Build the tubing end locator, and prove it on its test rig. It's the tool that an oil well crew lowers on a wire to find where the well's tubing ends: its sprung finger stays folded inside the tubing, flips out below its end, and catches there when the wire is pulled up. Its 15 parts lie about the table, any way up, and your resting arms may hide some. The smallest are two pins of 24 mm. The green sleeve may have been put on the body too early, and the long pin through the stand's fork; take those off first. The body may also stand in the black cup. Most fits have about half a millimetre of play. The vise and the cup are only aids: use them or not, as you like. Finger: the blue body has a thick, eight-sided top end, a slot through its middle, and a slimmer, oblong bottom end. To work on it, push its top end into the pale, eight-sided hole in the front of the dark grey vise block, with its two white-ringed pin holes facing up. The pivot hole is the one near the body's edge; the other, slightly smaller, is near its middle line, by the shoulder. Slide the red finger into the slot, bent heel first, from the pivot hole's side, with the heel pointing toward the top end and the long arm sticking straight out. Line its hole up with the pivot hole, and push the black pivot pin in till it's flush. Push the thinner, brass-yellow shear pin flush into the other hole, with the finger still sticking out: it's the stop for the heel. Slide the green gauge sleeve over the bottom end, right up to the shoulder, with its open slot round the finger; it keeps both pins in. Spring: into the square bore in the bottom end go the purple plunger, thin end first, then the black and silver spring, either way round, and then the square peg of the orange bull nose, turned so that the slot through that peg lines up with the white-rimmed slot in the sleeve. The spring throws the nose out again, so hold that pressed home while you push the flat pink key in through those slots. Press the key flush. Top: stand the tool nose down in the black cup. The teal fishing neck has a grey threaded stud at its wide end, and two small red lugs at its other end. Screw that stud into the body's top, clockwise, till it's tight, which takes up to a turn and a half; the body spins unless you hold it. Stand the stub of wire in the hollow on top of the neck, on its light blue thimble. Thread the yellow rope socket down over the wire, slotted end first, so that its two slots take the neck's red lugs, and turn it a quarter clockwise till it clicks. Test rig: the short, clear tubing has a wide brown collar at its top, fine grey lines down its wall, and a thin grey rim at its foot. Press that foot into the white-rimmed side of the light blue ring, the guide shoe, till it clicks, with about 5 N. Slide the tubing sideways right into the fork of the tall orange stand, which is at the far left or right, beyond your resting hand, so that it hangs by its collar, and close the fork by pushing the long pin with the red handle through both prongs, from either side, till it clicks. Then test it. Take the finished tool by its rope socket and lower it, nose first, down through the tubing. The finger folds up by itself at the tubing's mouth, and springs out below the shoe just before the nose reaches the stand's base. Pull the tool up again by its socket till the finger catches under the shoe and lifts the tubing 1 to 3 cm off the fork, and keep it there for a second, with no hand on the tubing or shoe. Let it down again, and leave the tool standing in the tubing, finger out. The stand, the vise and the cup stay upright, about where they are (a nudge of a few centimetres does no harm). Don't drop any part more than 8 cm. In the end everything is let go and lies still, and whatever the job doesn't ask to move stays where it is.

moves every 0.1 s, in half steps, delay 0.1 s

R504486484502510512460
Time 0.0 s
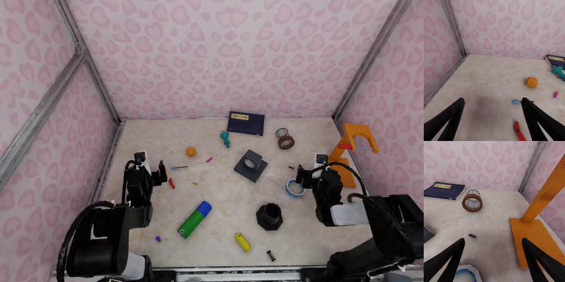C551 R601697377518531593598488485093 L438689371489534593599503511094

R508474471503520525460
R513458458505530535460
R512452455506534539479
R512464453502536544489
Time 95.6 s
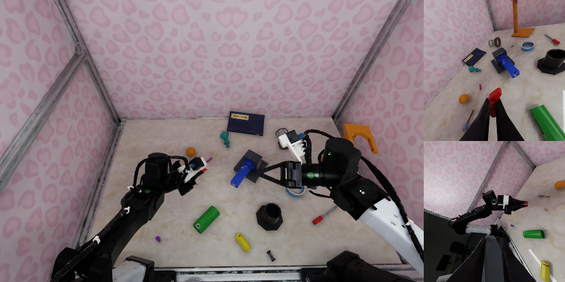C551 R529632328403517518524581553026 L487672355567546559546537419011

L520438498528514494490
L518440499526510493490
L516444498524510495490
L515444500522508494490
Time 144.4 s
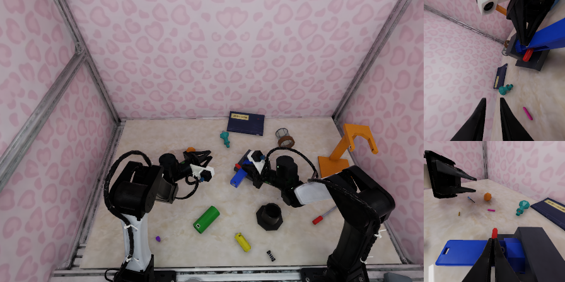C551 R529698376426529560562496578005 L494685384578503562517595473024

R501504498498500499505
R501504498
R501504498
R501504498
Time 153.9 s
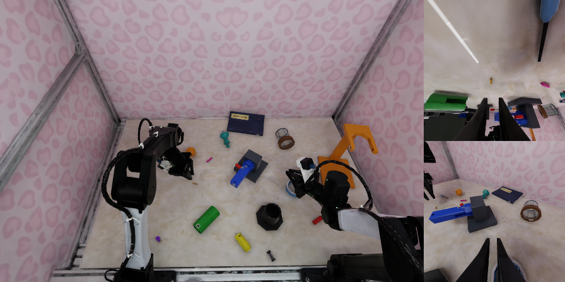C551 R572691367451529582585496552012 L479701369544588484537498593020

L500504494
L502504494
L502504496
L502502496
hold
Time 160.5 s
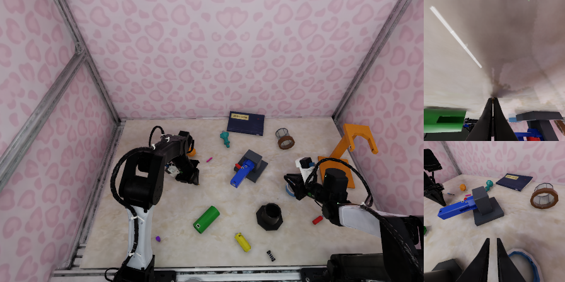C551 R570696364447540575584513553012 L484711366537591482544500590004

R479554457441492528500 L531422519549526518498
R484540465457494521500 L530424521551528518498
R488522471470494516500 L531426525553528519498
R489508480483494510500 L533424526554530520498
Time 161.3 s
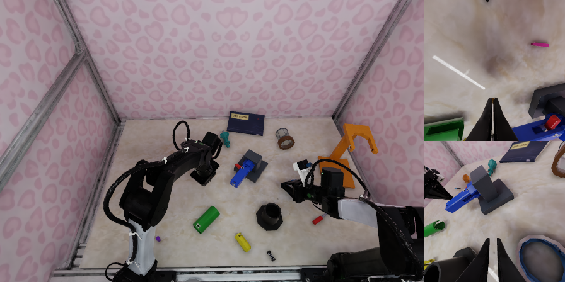C551 R567704358439552559579538548012 L497703364514599509570484569004

R496502494 L533414535557530519498
R499500497 L533412535560530518498
L533408535560530518498
L533404535560530518498
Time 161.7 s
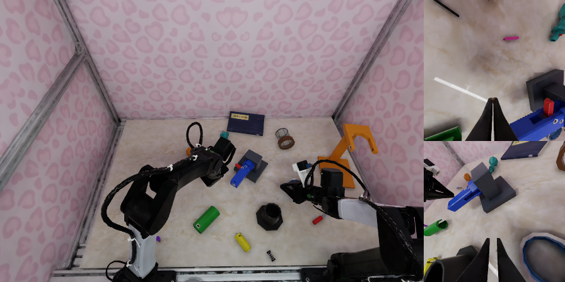C551 R567704357437553557578541547012 L503700365504595530584480551004

L536400538562530519498
L536400538562530517498
L537398537562530517498
L537394537562530517498
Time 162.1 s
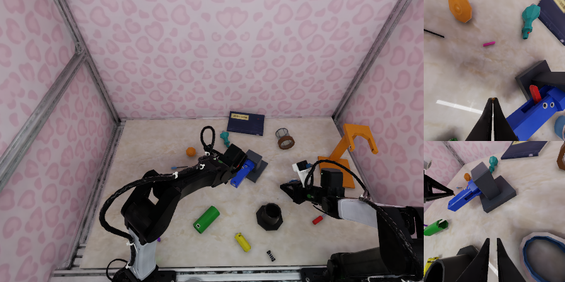C551 R567704357437553557578541547012 L509698365500588548593483532004

L541390538563530515498
L543386539563530515498
L543382537564530513498
L544378535564530513498
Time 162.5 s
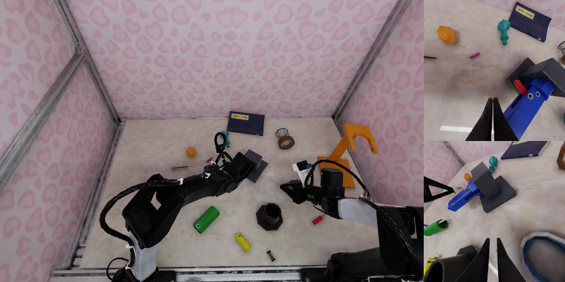C551 R567704357437553557578541547012 L514695367500576565599490512004

L545376533564530513498
L543376533561526510498
L539378531556522505498
L538394528549516501498
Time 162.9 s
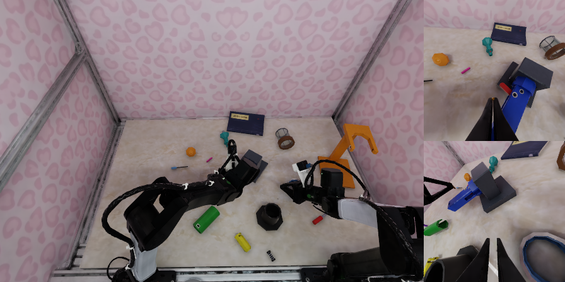C551 R567704357437553557578541547012 L520692369504562578600501494004

L541414525542514498498
L542438519533508494498
L541462517525504493498
L537474515518502492498
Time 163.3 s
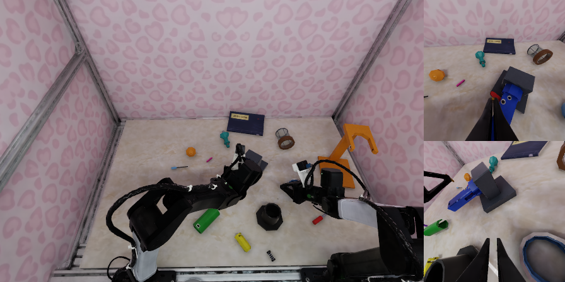C551 R567704357437553557578541547012 L525689370508552585599506487004

L534468516517500490498
L534456518518498488498
L536446519519498486498
L536442517517500485498
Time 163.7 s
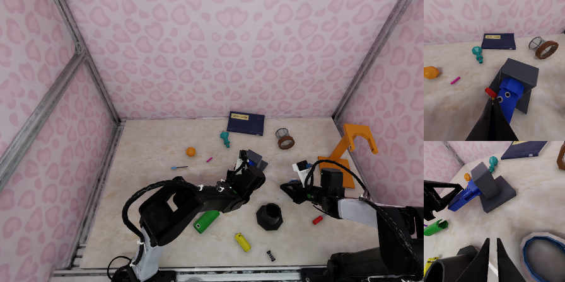C551 R567704357437553557578541547012 L527696370506551586599509488004

L538446513515502484498
L540446512514504482498
L540448512513506484498
L539454509510506485498
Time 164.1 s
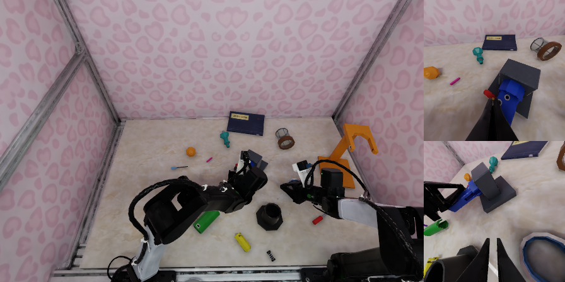C551 R567704357437553557578541547012 L528696371504549587599510490004

L537460509508508486498
L536466506507508488498
L537468504505510487498
L535468504505510489498
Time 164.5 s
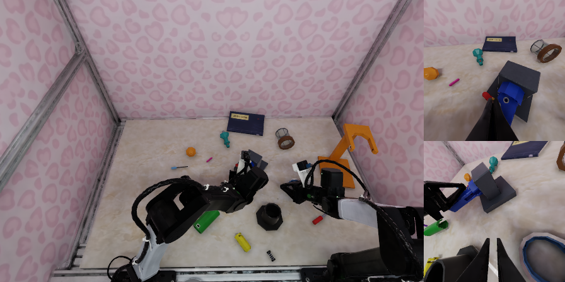C551 R567704357437553557578541547012 L528697372503548588599510491004

L533468503505510489498
L533468503505510489498
L534468501505510489498
L534468501502510490498
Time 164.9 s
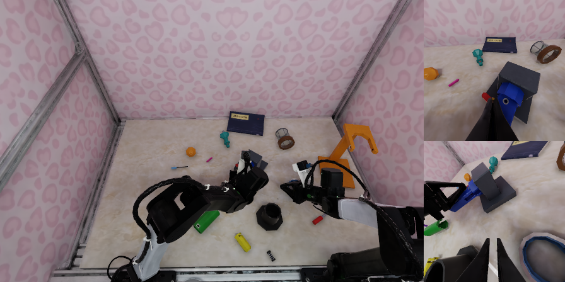C551 R567704357437553557578541547012 L529697373503547588599509492004

L532468500502510490498
L530470501504510491498
L526472500504508491498
L526472500505508489498
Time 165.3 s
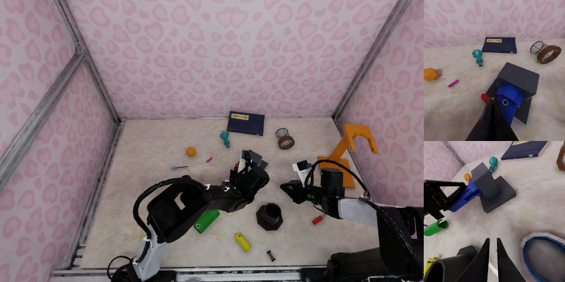C551 R567704357437553557578541547012 L529696373503547588599510492004

L526472500505508489498
L524474499505508489498
L522476498503508488498
L520478499503506488498
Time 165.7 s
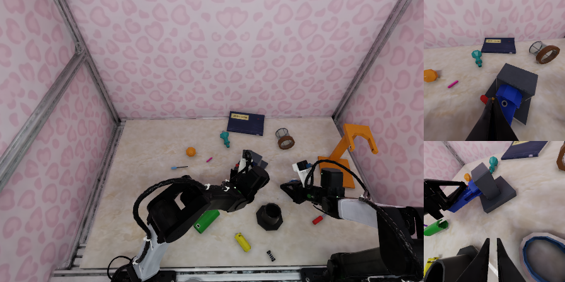C551 R567704357437553557578541547012 L531695373505547588599508490004

L506488496
L467494512503486503498
L450494521504480506498
L450496523503480508498
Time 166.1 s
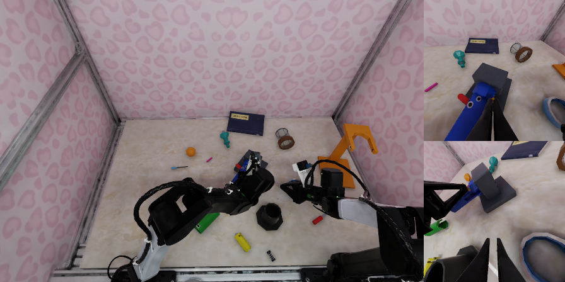C551 R567704357437553557578541547012 L539694370519547586598501478004

L455500516503482508498
L467506508503486510498
L477512499501490509498
L484514496499494508498
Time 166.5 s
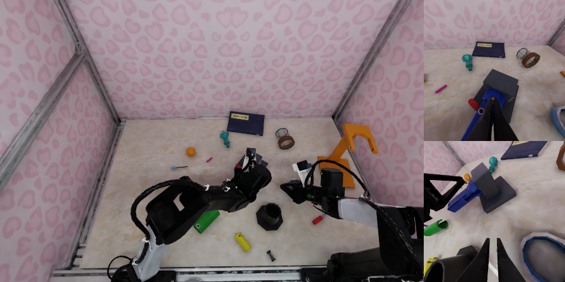C551 R567704357437553557578541547012 L535692373513545588599502485004

L489514495498498506498
L493514495
L498512495
L500508496
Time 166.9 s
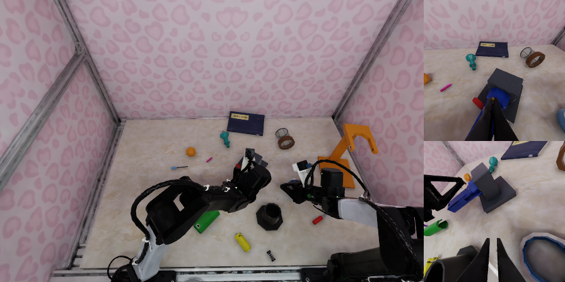C551 R567704357437553557578541547012 L534692372510545589599504487004

L501504498
hold
hold
hold
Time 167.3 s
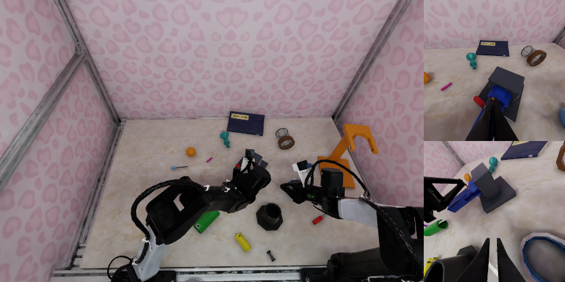C551 R567704357437553557578541547012 L533693372510546588599505487004

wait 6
L504504500
L507506499499502502497
L505506498
L504506500
L502506501
L502506501
L502506501
L502506501
L502506501
L502506501
L502506501
L502506501
L502506501
L502506501
L501506503
L504508502
L505510498
L505508498
L504504500500500500497
L504504502
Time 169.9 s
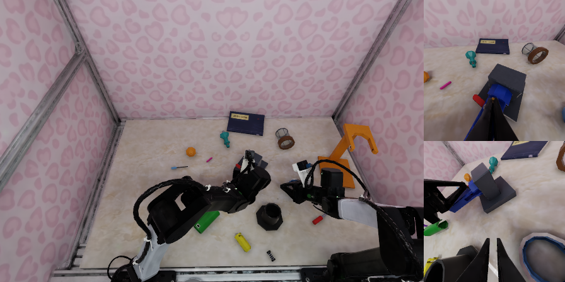C551 R567704357437553557578541547012 L533695372509547588599506486004

L504506500
L504510502
L504512502
L504512500
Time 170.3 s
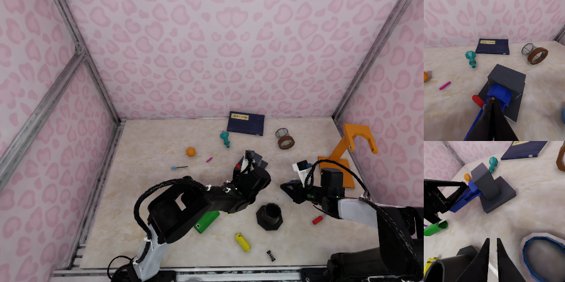C551 R567704357437553557578541547012 L533695372510546588599505486004

L503510499
L500506500
hold
hold
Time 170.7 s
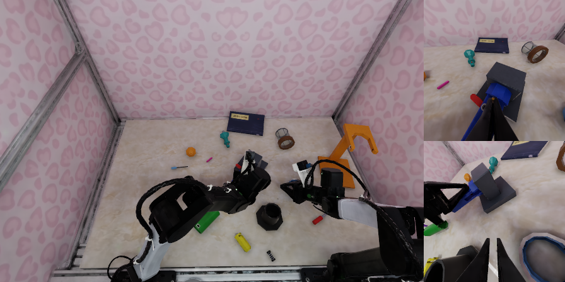C551 R567704357437553557578541547012 L534696372510547588599506486004

L500502500
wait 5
L500502500499500502514
L500502500499500502508
L498502499499500502505
hold
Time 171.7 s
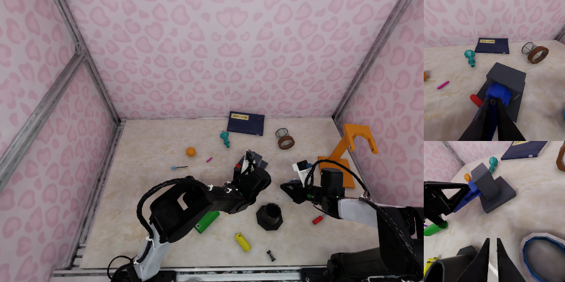C551 R567704357437553557578541547012 L534696372509546588599506487013

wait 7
L498484484
L495466470
L488454454497502501500
L484440444496502500500
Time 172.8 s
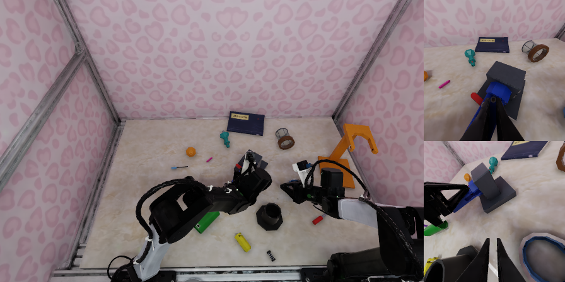C551 R567704357437553557578541547012 L534696370509548587599508485012

L464446444494506500500
L450460447490508498500
L437484442484514502500
L438498436479520504500
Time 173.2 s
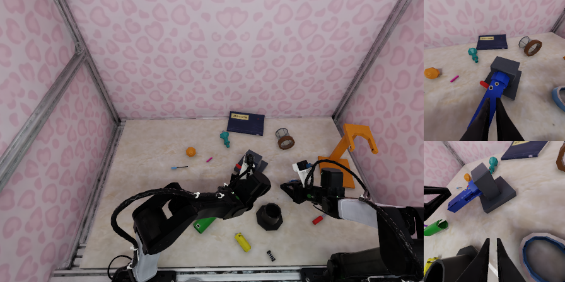C551 R567704357437553557578541547012 L529691361511553584597511480012

L449498440481522503500
L446498441481524503500
L444498441481524503500
L446502441481524505500
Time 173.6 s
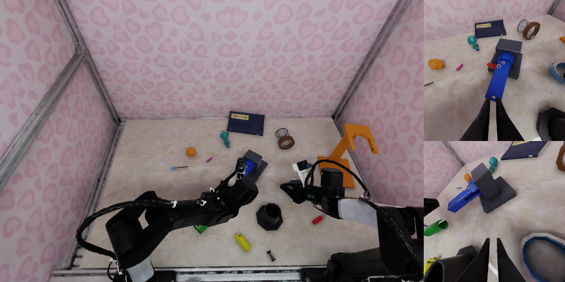C551 R567704357437553557578541547012 L521691353516561577595512470012

L447502440479524504500
L446504437478526506500
L445508439478526506500
L443510434477526508540
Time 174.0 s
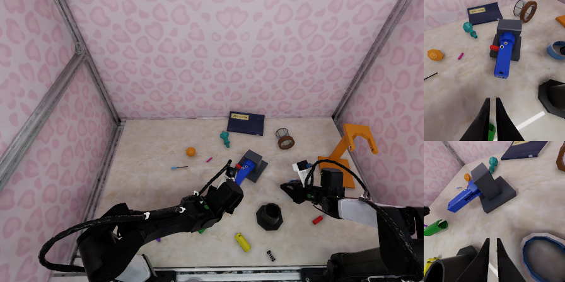C551 R567704357437553557578541547012 L510692343523571567589512457012

L442512431477528508540
L445514432477526508532
L442516431477528510512
L441518428477528510506
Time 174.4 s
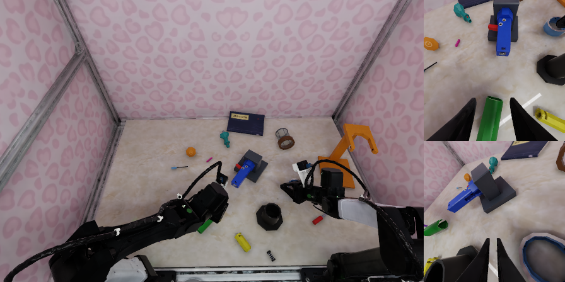C551 R567704357437553557578541547012 L500692334526579555583511445059

L442520431477526510500
L447520433479524509500
L457522441482522508500
L461524447484518507500
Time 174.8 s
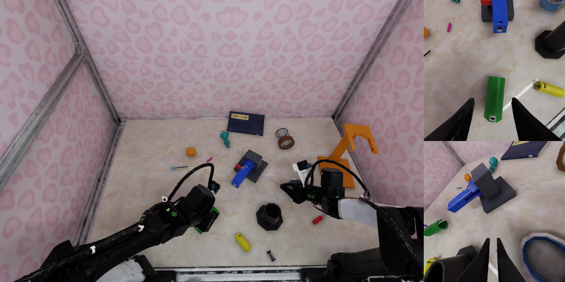C551 R567704357437553557578541547012 L492693326528586544576509435062

L468520457488516504500
L473516465488512502500
L484510476494508500500
L490512483496506498500
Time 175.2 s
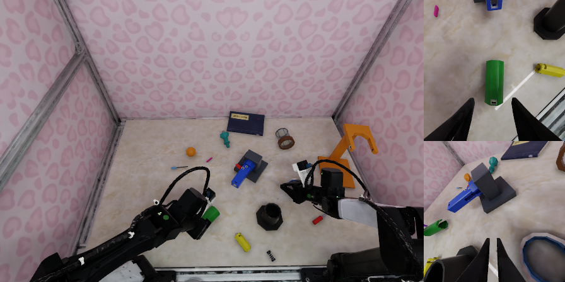C551 R567704357437553557578541547012 L486695320527589536571507430062

L491516485
L490518487
L491516490
L495512491
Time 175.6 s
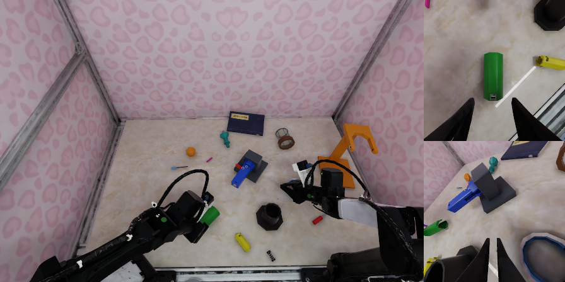C551 R567704357437553557578541547012 L484697318527590533569506428062

L496510494502498494500
L501504498502498494500
L504500502503498493500
L505498504505498493500
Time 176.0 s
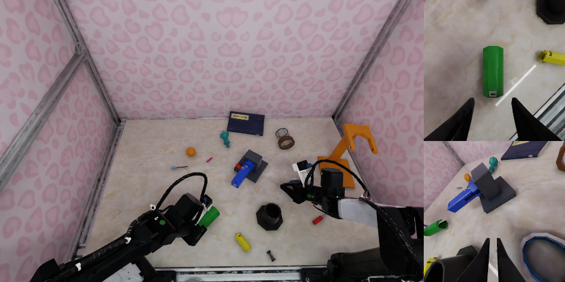C551 R567704357437553557578541547012 L483699317526591533569506428062

L505498504505498493500
L505498504505498493500
L505498504505498493500
L505498504502498494500
L505496504
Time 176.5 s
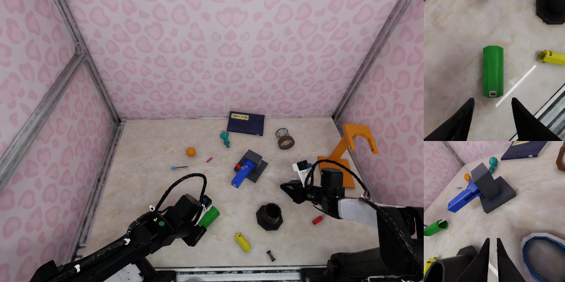C551 R567704357437553557578541547012 L483699317527590533569506428062

L505498504
hold
hold
hold
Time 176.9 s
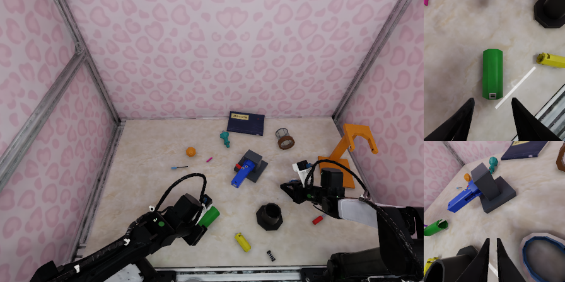C551 R567704357437553557578541547012 L484699317529589535569506428062

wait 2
L502522505500500500500
L506536511
L509544515503502499500
L512526513
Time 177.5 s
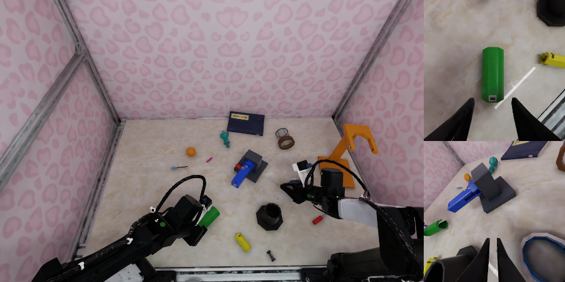C551 R567704357437553557578541547012 L484701317529590534570505428062

L514516514506502496500
L517506518509504495500
L514514514506504496500
L510518508
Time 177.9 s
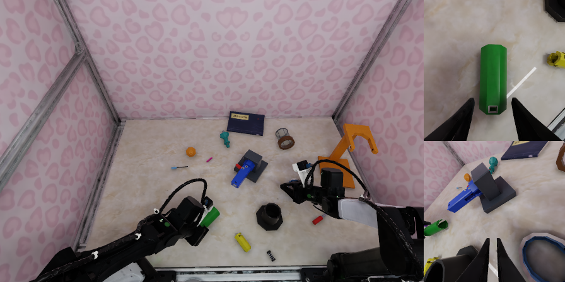C551 R567704357437553557578541547012 L485707319529590534570504429062

L508514507
L510510508
L509510510
L508512507
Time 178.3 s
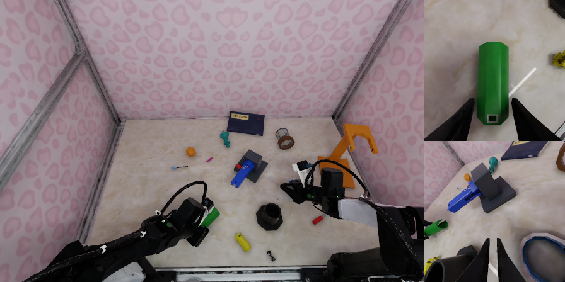C551 R567704357437553557578541547012 L486710319529589534570504429062

L506508507
L505502504
L505498504
hold
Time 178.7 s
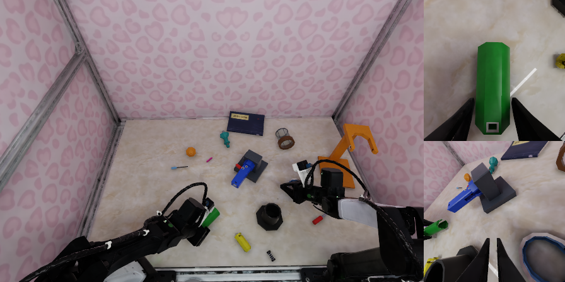C551 R567704357437553557578541547012 L486711320530589534570504429062

hold
L500500500501504503460
L500500500501502503460
L500500500501502503460
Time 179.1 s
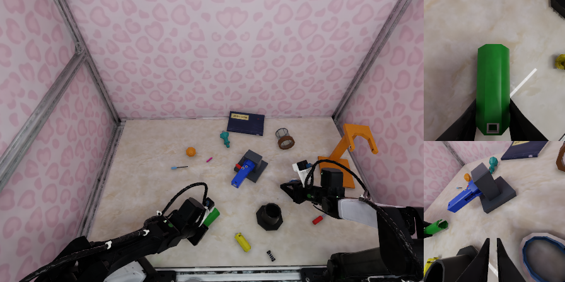C551 R567704357437553557578541547012 L486711320530589535570504428044

L500500500501502503460
L499500502501500503460
hold
hold
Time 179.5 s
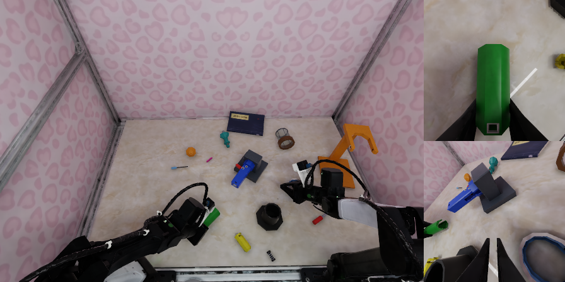C551 R567704357437553557578541547012 L486711320530589535569505428044

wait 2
R494492500510492491500 L499476502
R486486497523484481500 L499452502
R484480498530478473500 L514434512500494500490
R479480494534476469500 L536422523502492496490
R483486493530478469500 L557432536500486496490
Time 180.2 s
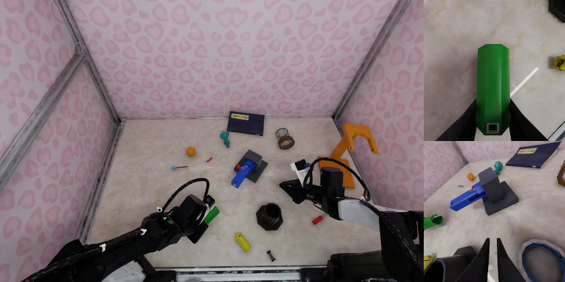C551 R565701357437551559577529557012 L487706322527589535570507429044

R486490492527480470500 L563446543497480497490
R490496494522484472500 L557460540495476496490
R490496494521484474500 L557480545498474495490
R490496494521484474500 L560498548499472493490
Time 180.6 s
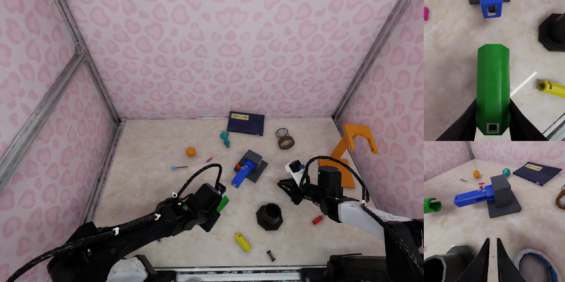C551 R563698357438550561573509568012 L496699328524590536574507433044

R490496492521484476500 L566514550499474493490
R488492493525482471500 L560502550504478491490
R486490492530480469500 L552482547508484486490
R484488491533478466500 L537468537510488485490
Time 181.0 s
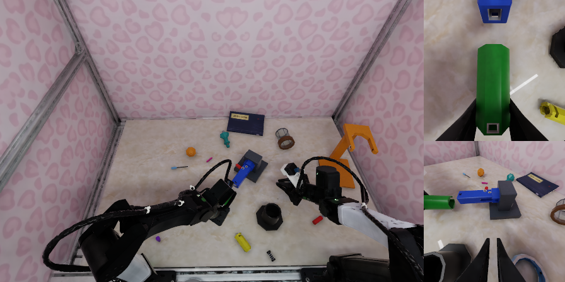C551 R561696356438549562566491574012 L503704333517592534580507440044

R486490492533478466500 L529470525508492486490
R487494490534478464500 L519476516506494490490
R487496488532480463500 L518478514506496490490
R487498488534480464500 L516478513506496490490
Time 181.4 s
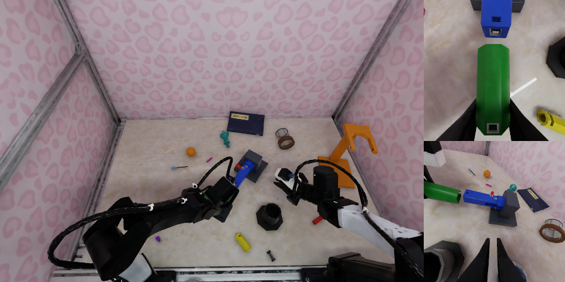C551 R558692356438546563554466577012 L505703335518591536581507442044

R487500488534480464500 L516478513506496490490
R490506487532480463500 L515480510506496491490
R490508487535480462500 L513482510503498493490
R491506485535480462500 L509486506
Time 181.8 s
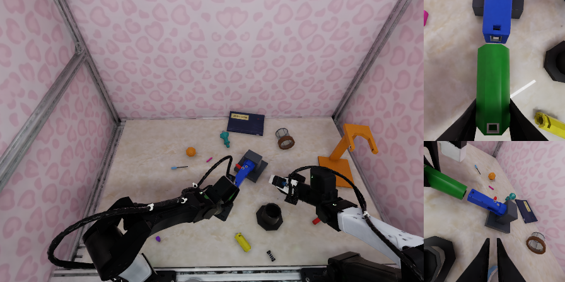C551 R555690355438544565537444574012 L507702336520590538582505444044

R488506487537480463500 L504492502
R489504489538482464500
R489506489540482465500
R491506490540482465500
